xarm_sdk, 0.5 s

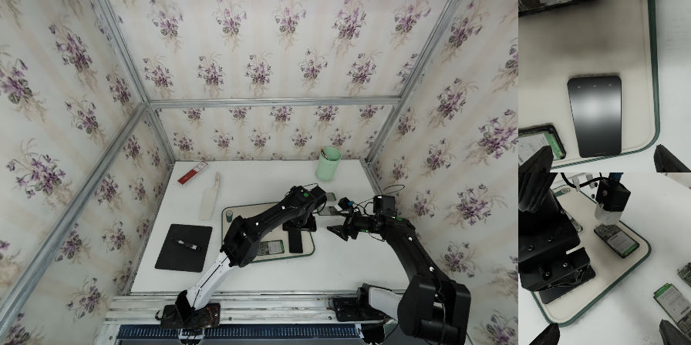R 274 -237 158, 47 68 -57, 82 -57 0, 76. L 279 -106 83, 5 -6 -100, -12 -99 5, 78. Camera -123 60 899, 67 -2 -75, -4 -100 -1
right.set_servo_cartesian([273.6, -237.2, 158.1, 179.9, -55.3, 55.6])
right.set_gripper_position(716)
left.set_servo_cartesian([279.0, -105.6, 83.2, 176.9, -3.1, -6.5])
left.set_gripper_position(735)

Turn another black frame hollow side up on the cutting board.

right.set_servo_cartesian([255.4, -264.0, 172.4, 180.4, -56.7, 52.0])
right.set_gripper_position(719)
left.set_servo_cartesian([279.3, -103.7, 63.1, 180.0, -2.8, -4.0])
